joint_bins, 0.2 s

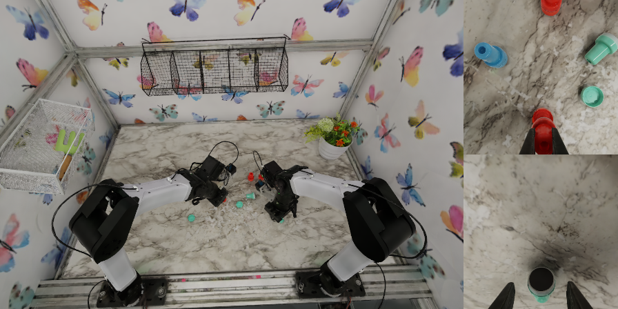R joints 30 94 53 -50 1 -9, 223 -178 34, -1 0 -100, 61 -79 -1, 48. L joints -41 103 62 -22 3 5, 302 27 56, 32 -34 -88, -74 -67 0, 17. Camera -101 -6 808, 62 -1 -78, -4 -100 -1

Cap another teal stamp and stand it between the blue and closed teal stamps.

128 129 126 131 128 128 130 128 128 127 129 128 128 0
